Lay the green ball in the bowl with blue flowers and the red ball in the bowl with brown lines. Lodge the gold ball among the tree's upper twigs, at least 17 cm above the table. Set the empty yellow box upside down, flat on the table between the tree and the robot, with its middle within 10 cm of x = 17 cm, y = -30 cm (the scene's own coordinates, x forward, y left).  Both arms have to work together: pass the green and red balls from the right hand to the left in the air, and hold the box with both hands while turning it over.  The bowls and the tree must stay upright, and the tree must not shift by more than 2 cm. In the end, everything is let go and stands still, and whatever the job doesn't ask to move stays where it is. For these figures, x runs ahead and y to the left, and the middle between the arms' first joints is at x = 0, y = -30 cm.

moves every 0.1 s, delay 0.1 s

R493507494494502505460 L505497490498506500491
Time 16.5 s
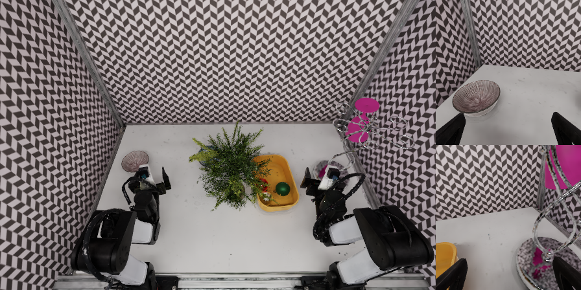C552 R593692365519510598598505480094 L432692369480513597598502520094

R486515489489504509460 L509493480496512501491
R483517486485506513460 L515489468494519501495
R486521485483508514475 L519491463491523501500
R493523486481510513485 L524503461486527502500
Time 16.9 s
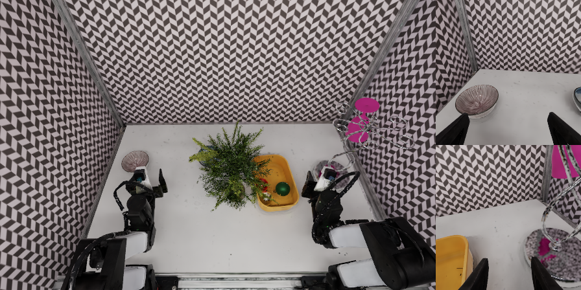C552 R587694362518518597597511480039 L433684363489510599599502511086

R496523487481509511500 L528516461481529502500
R494522485478510513500 L531526459476531502500
R491520483475510515500 L534526457475533501500
R487517480471511517500 L536516453476535501500
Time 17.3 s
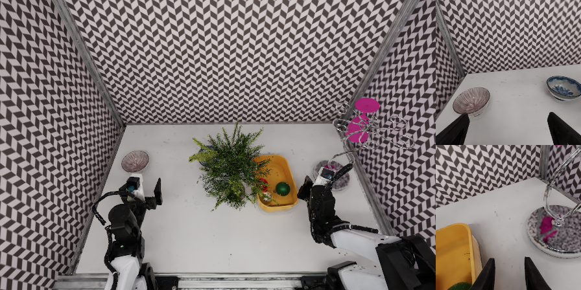C552 R584698360520537591594519472031 L437679350510515598599507489086

R488518476468513517500 L538508449479537500500
R488520469462515518500 L539507451481535498500
R487520464458515519500 L539507453483533497500
R484519459453517521500 L534507465488526496500
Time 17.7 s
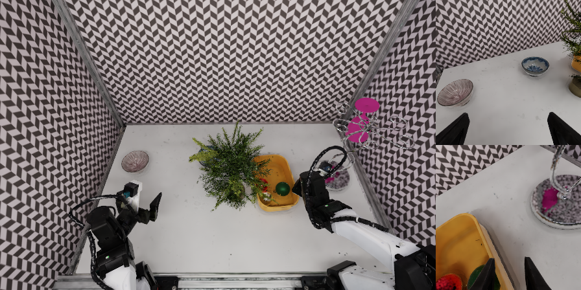C552 R578697358518562577586528457031 L442677337533531589593508463086

R481518453449518522500 L526505476493519496500
R480513447446519521500 L518506485495512496500
R481508444445520520500 L512502491498507497500
R485505446451518517500 L508498494499505498500
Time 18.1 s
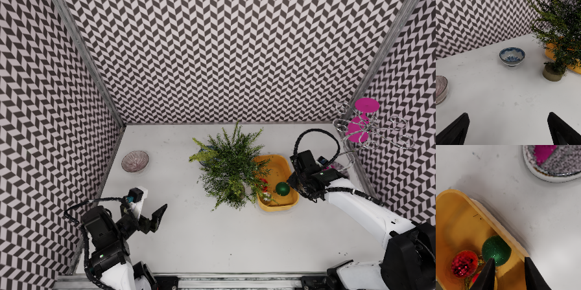C552 R570698353508590543572524435031 L448680330547538580586503449086

R489502449456516513500 L506495496500503498500
R495502456468511508500 L505495497501502498500
R498500467479507504500 L502496499
R502500475487505501500 L501498499
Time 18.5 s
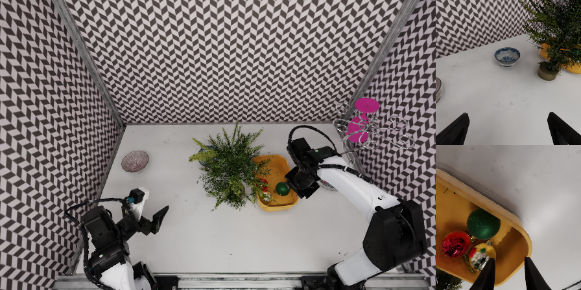C552 R566699345497599510560510421031 L449679329550537578584501446086

R503500483491503499500
R503499488494502499500
R504499490495502498500
R503499493496502498500
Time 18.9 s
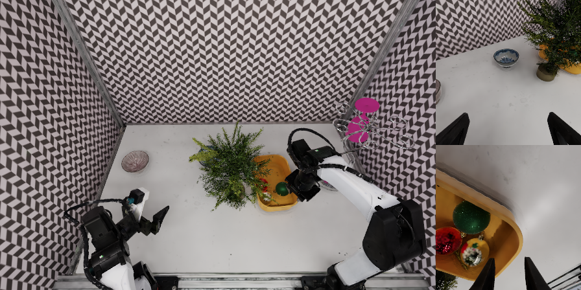C552 R565699342496600504559505419031 L450679329550536578584502445086

R503499495497501499500
R502500498
hold
hold
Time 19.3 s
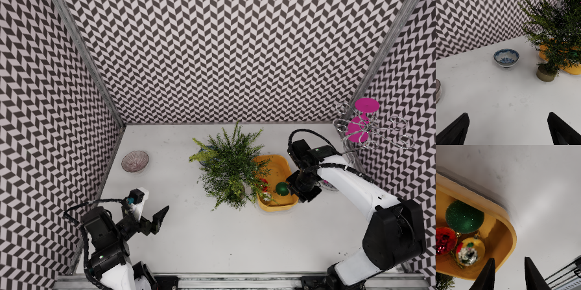C552 R566699340497600501557502418031 L450679329550536578584501446086

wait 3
R501510500500498500500
R503519499501496500500
R503528498500495500500
R503533497500495500500
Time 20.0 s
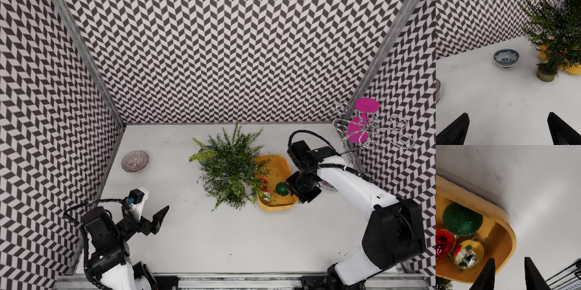C552 R567702339497600500558501419031 L450679329550536578584501446086

R501530501502496500500
R500529503502497500500
R499520504502498500500
R500513504
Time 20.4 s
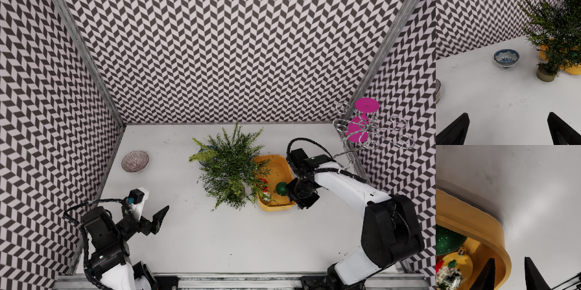C552 R567710338498600499560500420031 L450679329550536579584501446086

R500507503
R501505500
R501505498500498500469
R502505497500498500469
